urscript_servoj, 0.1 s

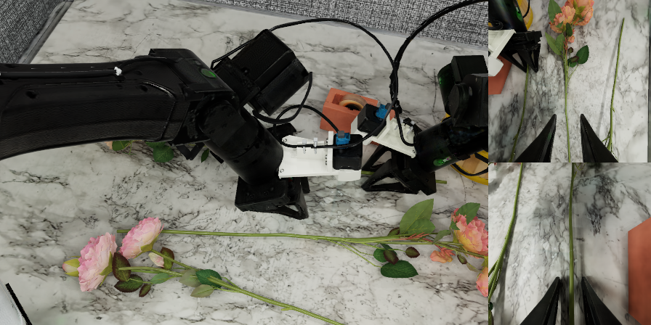R joints 15 135 97 -44 -44 -76, 408 -65 14, -11 68 -73, 99 11 -5, 30. L joints -38 94 65 -35 20 41, 269 26 121, 13 -52 -85, -99 -13 -7, 31. Camera -116 -6 711, 58 15 -80, 26 -97 0
servoj([0.2623, 2.3642, 1.6854, -0.7755, -0.7667, -1.3279]) # right
rq_move(173) # right
servoj([-0.6576, 1.6387, 1.1329, -0.6048, 0.3449, 0.7222]) # left
rq_move(170) # left

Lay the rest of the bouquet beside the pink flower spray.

servoj([0.2590, 2.3515, 1.6990, -0.7836, -0.7922, -1.3280]) # right
rq_move(171) # right
servoj([-0.6591, 1.6390, 1.1305, -0.6070, 0.3428, 0.7232]) # left
rq_move(169) # left
